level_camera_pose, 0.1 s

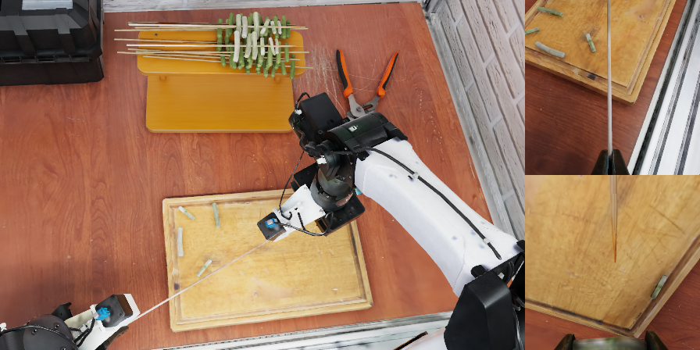R 167 756 273, 0 100 -1, -53 1 85, 46. L -132 767 88, 60 71 38, 53 1 -85, 1. Camera 872, 9 91 40, 99 -10 0
R542689318500600499447501585046 L467692272560571538553501415001

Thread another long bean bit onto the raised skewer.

R540689317501600499447501585043 L467692272560571538553501415000
